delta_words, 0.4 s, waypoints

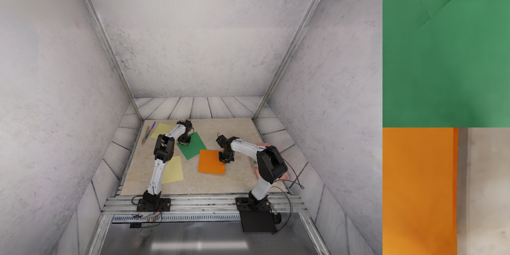R 240 841 401, 2 100 -5, 99 -3 -13, 8. L -61 867 577, -1 100 3, 99 1 -15, 32. Camera 880, 0 75 67, 100 1 0

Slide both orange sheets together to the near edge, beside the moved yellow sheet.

R left 41 up 5 near 27 tipaway 2 ccw 21 tipleft 1 close 8 L left 1 down 3 near 1 tipaway 0 open 1
